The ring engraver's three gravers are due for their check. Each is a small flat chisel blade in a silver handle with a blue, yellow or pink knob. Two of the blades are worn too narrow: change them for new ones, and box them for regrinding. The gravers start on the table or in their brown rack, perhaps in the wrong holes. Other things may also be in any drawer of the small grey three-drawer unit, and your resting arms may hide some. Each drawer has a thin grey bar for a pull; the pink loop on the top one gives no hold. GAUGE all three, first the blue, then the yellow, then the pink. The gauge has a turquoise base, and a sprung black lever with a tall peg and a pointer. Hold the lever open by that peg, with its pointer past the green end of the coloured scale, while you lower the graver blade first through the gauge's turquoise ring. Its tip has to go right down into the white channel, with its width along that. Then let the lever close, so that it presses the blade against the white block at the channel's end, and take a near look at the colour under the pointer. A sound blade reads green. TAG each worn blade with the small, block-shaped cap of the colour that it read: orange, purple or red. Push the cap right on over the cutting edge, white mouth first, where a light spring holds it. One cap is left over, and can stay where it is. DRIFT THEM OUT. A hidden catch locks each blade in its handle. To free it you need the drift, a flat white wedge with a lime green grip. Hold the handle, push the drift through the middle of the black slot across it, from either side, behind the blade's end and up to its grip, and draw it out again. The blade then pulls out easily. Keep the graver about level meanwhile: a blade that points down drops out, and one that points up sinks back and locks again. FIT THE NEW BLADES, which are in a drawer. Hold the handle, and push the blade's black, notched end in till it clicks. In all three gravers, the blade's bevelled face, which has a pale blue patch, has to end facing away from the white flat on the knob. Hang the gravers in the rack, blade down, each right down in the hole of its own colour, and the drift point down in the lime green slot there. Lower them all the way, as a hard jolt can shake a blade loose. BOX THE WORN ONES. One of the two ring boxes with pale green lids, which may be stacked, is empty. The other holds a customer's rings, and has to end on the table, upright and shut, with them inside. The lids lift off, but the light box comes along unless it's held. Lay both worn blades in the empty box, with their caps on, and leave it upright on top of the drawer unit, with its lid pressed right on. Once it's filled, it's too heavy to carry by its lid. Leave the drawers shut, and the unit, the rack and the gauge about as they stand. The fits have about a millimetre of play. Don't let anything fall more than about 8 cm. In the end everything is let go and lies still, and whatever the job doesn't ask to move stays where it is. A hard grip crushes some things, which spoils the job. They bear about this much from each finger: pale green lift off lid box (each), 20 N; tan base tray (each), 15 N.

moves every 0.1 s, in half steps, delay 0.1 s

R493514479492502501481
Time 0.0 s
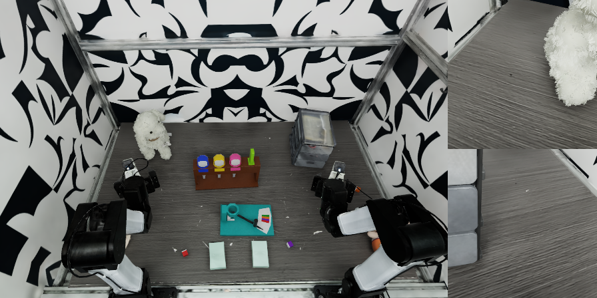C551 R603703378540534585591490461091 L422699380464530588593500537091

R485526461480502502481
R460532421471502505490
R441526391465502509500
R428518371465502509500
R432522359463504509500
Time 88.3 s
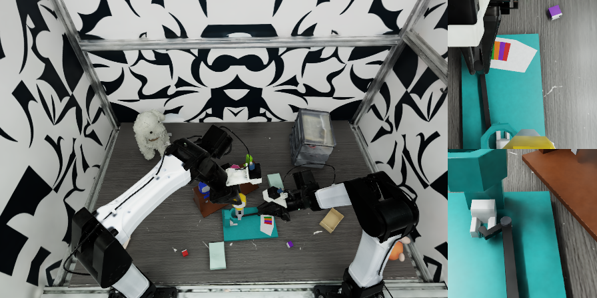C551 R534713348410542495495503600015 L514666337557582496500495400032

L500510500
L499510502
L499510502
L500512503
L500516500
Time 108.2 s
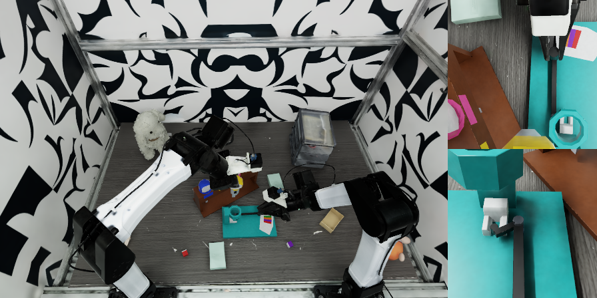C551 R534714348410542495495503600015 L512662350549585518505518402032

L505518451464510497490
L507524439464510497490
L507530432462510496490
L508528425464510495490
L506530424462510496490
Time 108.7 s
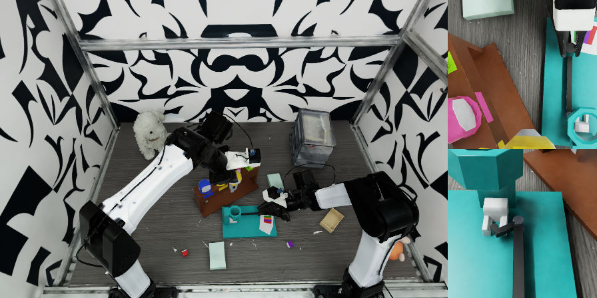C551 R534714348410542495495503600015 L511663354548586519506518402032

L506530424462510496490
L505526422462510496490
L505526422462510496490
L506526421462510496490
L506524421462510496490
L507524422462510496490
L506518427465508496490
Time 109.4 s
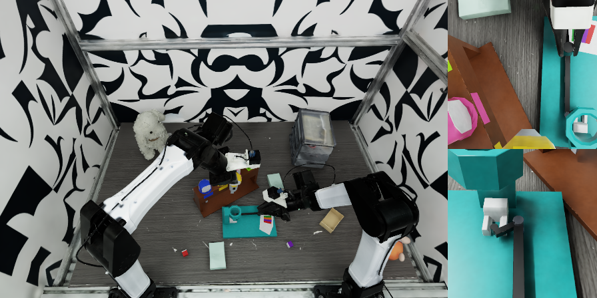C551 R534714348410542495495503600015 L511665354548586517505516401032

L505510435470506497490
L504504450475506496490
L502498461482504496490
L501496476490502497490
L500496487
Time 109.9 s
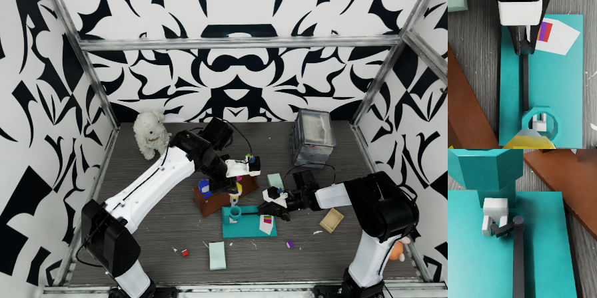C551 R534714348410542495495503600015 L512668347549587504502504400032

L499494494
L498496499
L499496502
hold
hold
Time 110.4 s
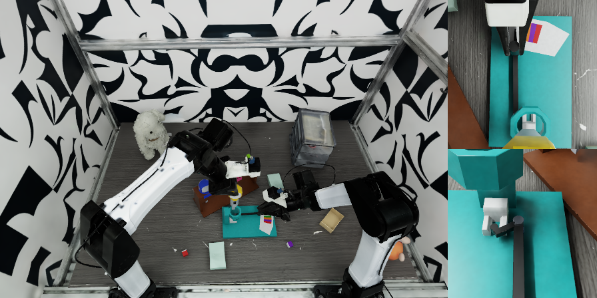C551 R534714348410542495495503600015 L512667345550587502502502400032

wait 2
L503502502501500498490
L505504504501500496490
L505506504
L508504503503502492490
L506506505505502491490
L506508505506502492490
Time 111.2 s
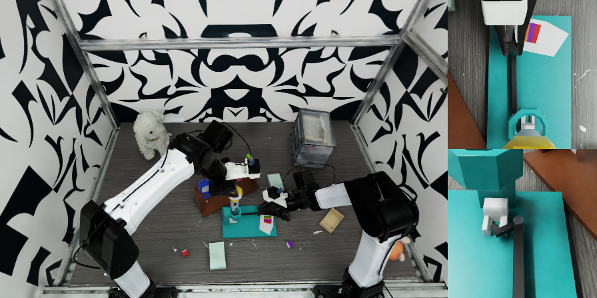C551 R534714348410542495495503600015 L512669345550586502502501400032

L508506506506502492490
L507506508506502492490
L505508506506502492490
L504508505506502492490
L502508507506500492490
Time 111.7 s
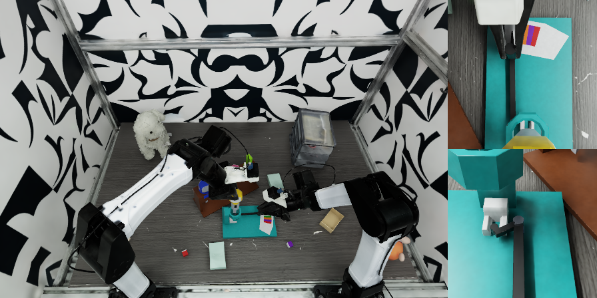C551 R534714348410542495495503600015 L512672344552585503501502400032

L503508510506500492490
L503508512506500492490
L501508511505500494490
L498508509505500494490
L497508508504500495490
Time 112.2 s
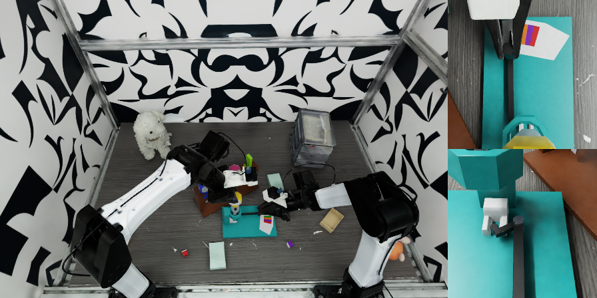C551 R534714348410542495495503600015 L512675343554584504501503400032

L498506506
L500504510
L501506511501500498490
L503510512
L505512514498500499490
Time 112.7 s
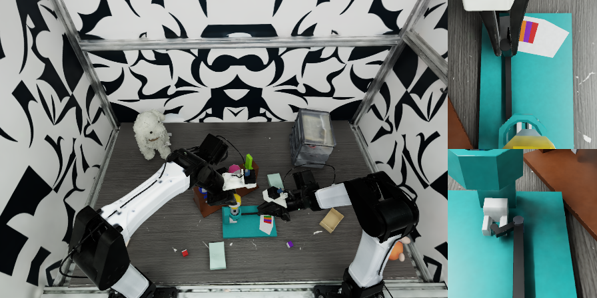C551 R534714348410542495495503600015 L511677343554584504501503400032

L505512514
L503512512
L503512512
L501512511
L503512510
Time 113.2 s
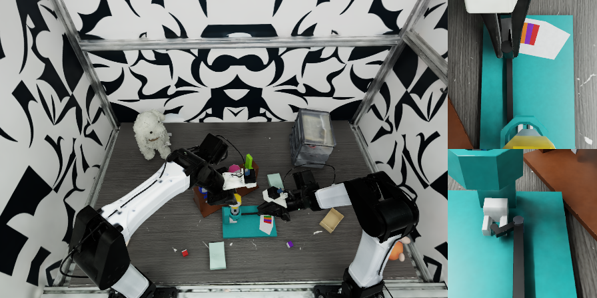C551 R534714348410542495495503600015 L511677343555584504502503400032

L502506507
L502502504
hold
hold
hold
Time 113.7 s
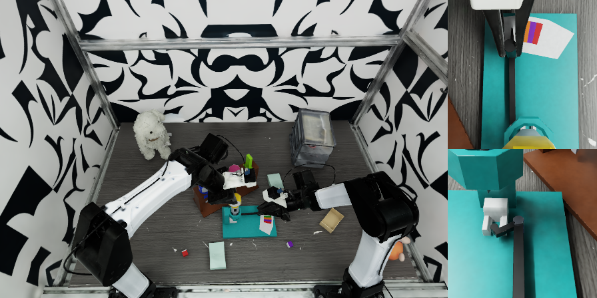C551 R534714348410542495495503600015 L511679344555584503502502400032

hold
L502502501
L502504501499500502490
L502506501
L502508501498500503490
L503506502
L505504504
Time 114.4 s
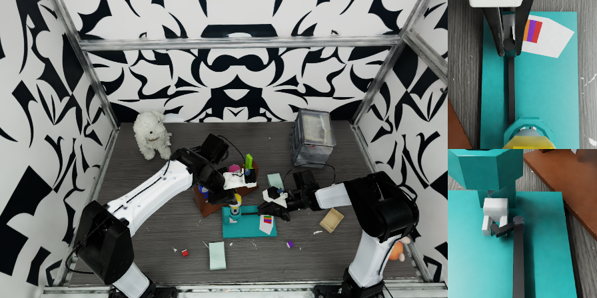C551 R534714348410542495495503600015 L512680344554584502501501400032

L505506504
L505508504
L505512504
L503516502
L503516502
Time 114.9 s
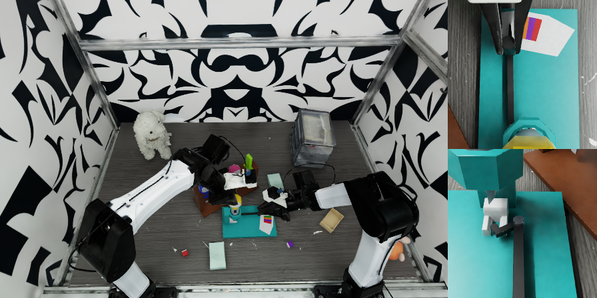C551 R534714348410542495495503600015 L512682345554584501501500400032

L503520502504500498490
L503520502
L503516502
L503512502
L502514501
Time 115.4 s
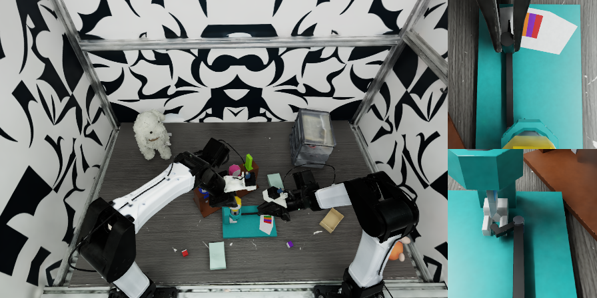C551 R534714348410542495495503600015 L512685345554584501501501400032

L502514501
L502512501
L503510500502500501490
L503510500
L503512500
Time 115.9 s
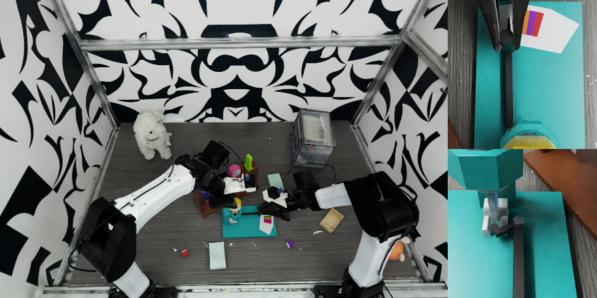C551 R534714348410542495495503600015 L512687345554584501501501400032

L504516501502500504490
L504520501
L506520499
L503520500504500505490
L503516500
L502512501
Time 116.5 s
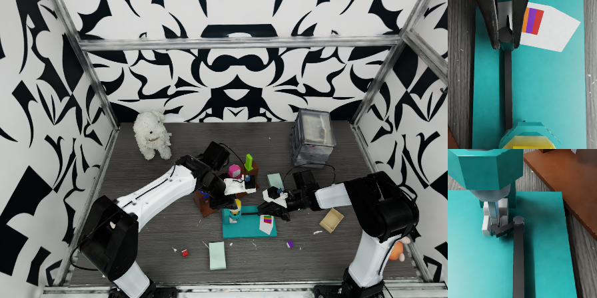C551 R534714348410542495495503600015 L512689345553585501501500400032

L502510501
L502510501
L502510501
L502510501
L500500500500500500490
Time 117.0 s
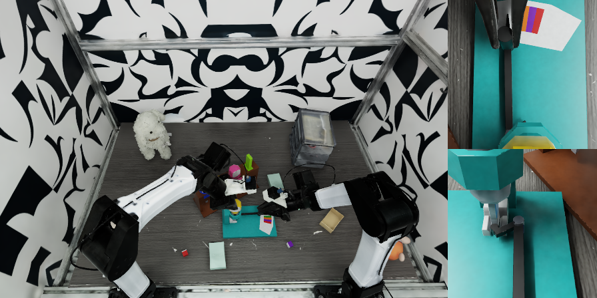C551 R534714348410542495495503600015 L512689345553585501501501400032

hold
L500498500
hold
L498498499500498503490
R500500500500502500500 L498498499501498506490
R498500496 L500498500499498507490
R499498492500504500500 L500496500501498508490
R500498490500504500508 L500496500501498506490
R500496490500504500508 L500496500
R498492496503502500505 L499496502
R498492496 L499496502
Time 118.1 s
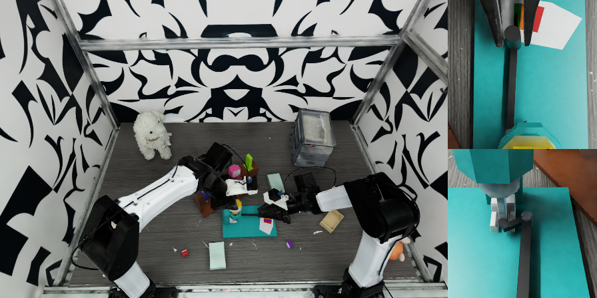C551 R535714347409542495497504600022 L512689344551586502500502400032

R498494496503502500511 L499496502
R498496493501502498511 L500496500
R497496490501502498506 L499496502
R496494492 L499496502
R496494492501500498513
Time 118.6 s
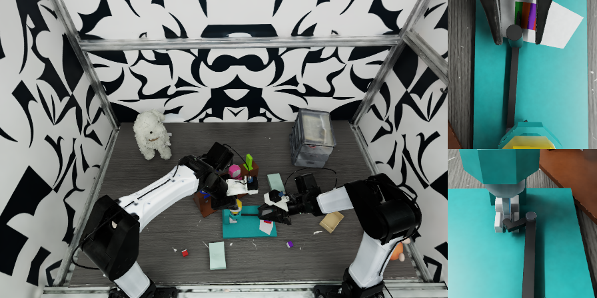C551 R535714345409542496497503600032 L512689345550587502501502400032

R498496493501500498513
R502496491500500497507
R505494486
R518482484498498496500
R530474481
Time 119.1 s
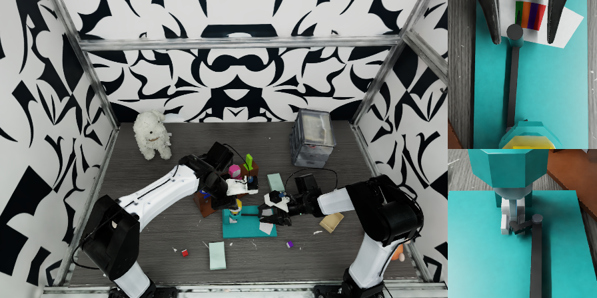C551 R535713344409542495497504600045 L512689345550587502501502400032

R551478484501496498500
R568482487503494500500
R584504489502494501500 L501500498
R592520493503494502500
R576528491500494503500
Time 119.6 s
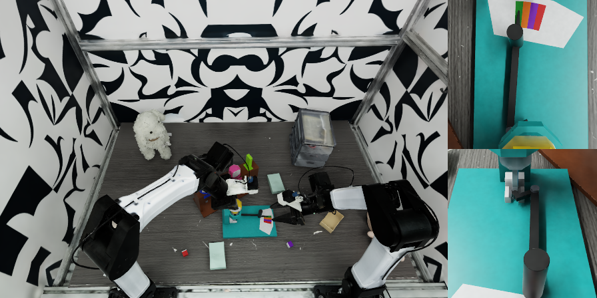C551 R547711345410544498498501600045 L512689345550587502501502400032

R557530486495494504500
R529514485495494504500
R515504491496496505500
R505498491496498505500
R503498492495498504500
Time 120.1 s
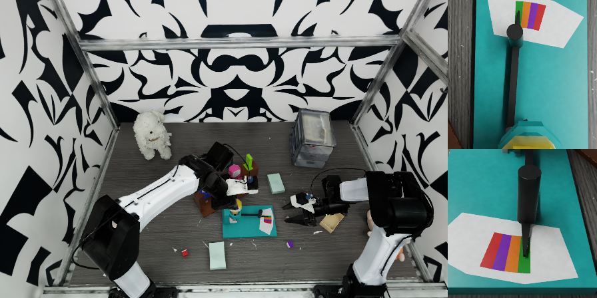C551 R557716346410544498498499600045 L512689345550587502501502400032

R501496493492498504500
R501496493492500504500
R499498494492500504500
R498498493492500504500
R499498494492500504500
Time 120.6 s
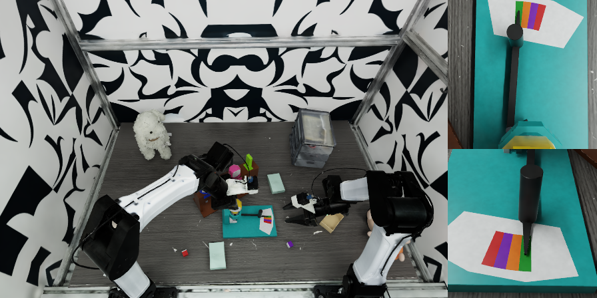C551 R558716345410543498497499600045 L512689345550587502501502400032

R500498497
hold
hold
hold
hold
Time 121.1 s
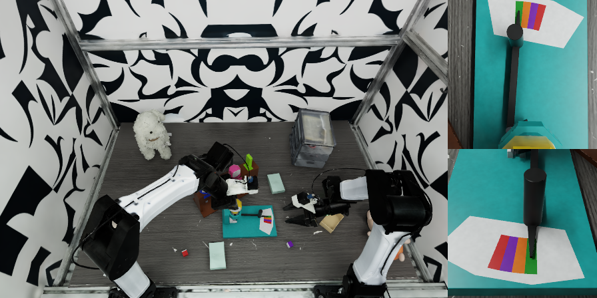C551 R557716345409542497497502600045 L512689345550587502501502400032

hold
L500500500499500502514
hold
hold
L500500500499500502489
L500500500499500502489
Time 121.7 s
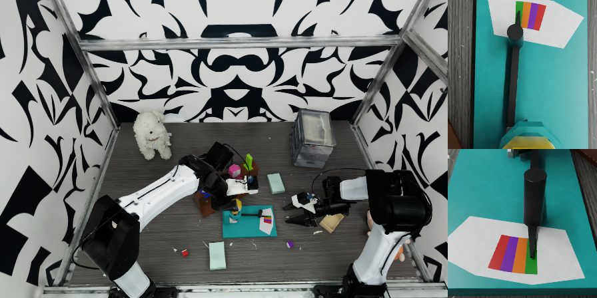C551 R557716345409542497497503600045 L512689345550587502501502400042

L498500499499500502493
hold
L497504498
L497504498
L498504499
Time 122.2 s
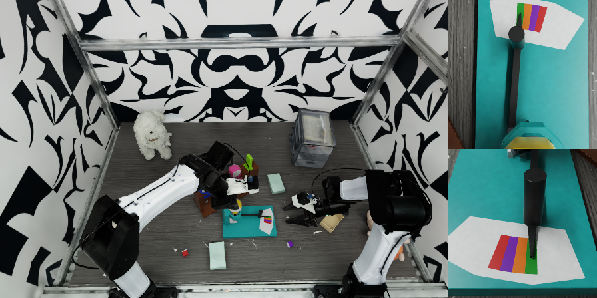C551 R557716345409542496497503600045 L513688345550587502501502400034

L498504499
L498506499499500502522
L498506499499500502522
L495500496499500502512
L492494494498500503500
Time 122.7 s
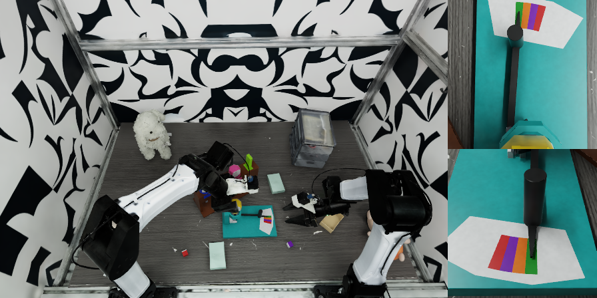C551 R557716345409542496497503600045 L512688345550587502501501400055

L486480495498498503500
L484464498498496503500
L478452516498486506500
L471446534497476508500
L466450570499456512513
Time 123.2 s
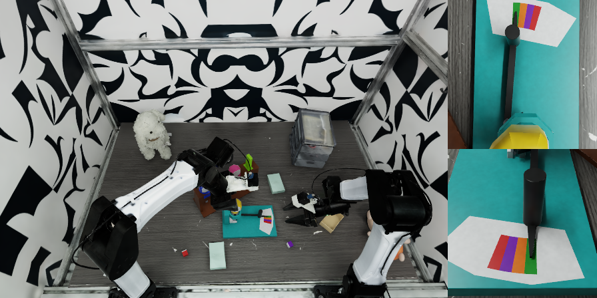C551 R557716345409542497497502600045 L512683345549587502503500400055

L460464598496442515513
L459502608495438516507
L457530608495436516500
L460552591495446514500
L470558581497456510500
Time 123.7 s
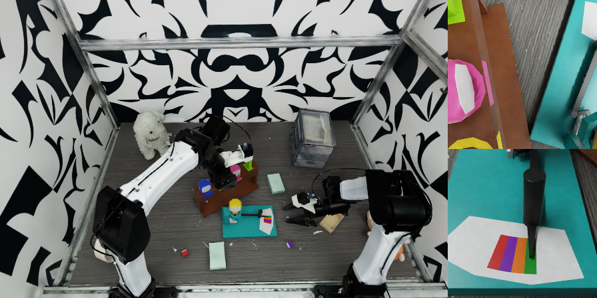C551 R557716345409542497497502600045 L507679363540590515535500406067

L482550559502472507500
L491542541505482504500
L492530524504490501500
L489532511502494501500
L488530506
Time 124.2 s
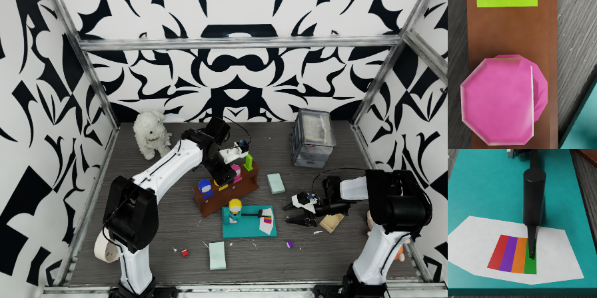C551 R557716345409542497497502600045 L505687370534592519547500412067

L488522506
L489516507
L488516506
L488516506
L489516504
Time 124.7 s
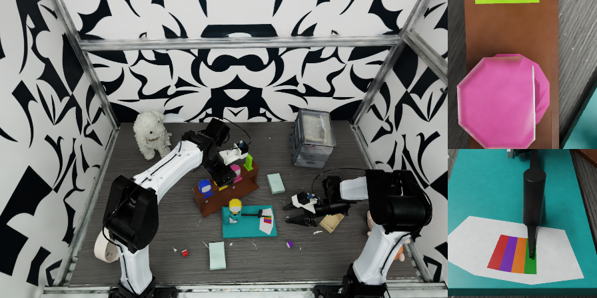C551 R557716345409542497497502600045 L505688370534592519547500412067

L489514504
L493508502
L496506502
hold
hold
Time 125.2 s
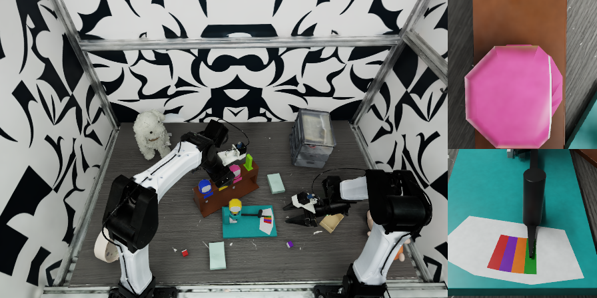C551 R557716345409542497497502600045 L504690371533592519549501413067

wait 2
L500502500
L500504503502498501500
L500512503
L500518503
L500522503
L502522504
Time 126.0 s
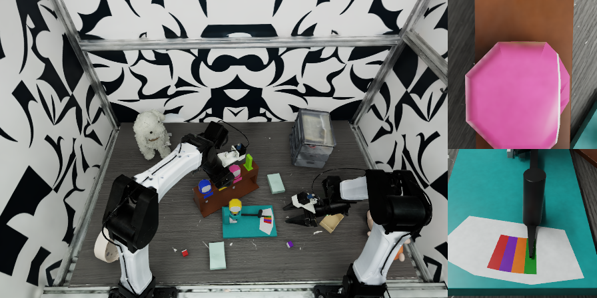C551 R557716345409542497497502600045 L503692371532593520549501413067

L504522505
L504522505
L504522505
L503522502
L502516501
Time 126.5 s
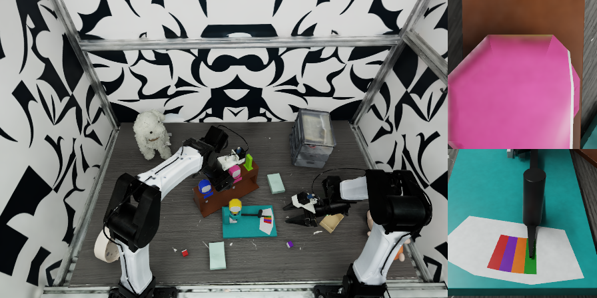C551 R557716345409542497497502600045 L503697371532593519549501413067

L502512501
L503504502
L503500502
L503498502
L502496501
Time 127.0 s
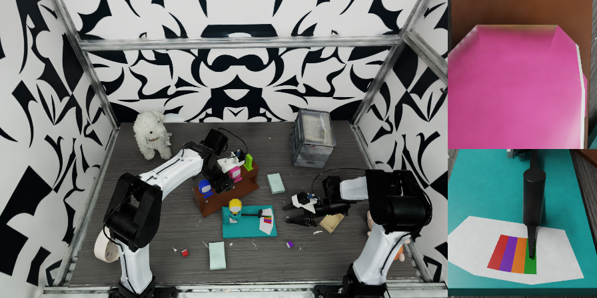C551 R557716345409542497497502600045 L503699371532593520550501413067

hold
hold
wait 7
L502498501498500499488
L502498501498500499488
L502498501498500499493
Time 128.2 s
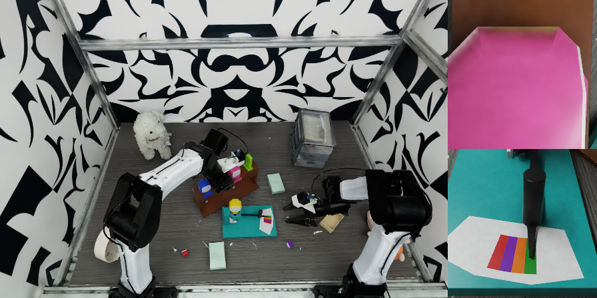C551 R557716345409542497497502600045 L503699371532593520550501413059

hold
hold
hold
L502496501500500500494
L502498501500500500494
L503500500500500500492
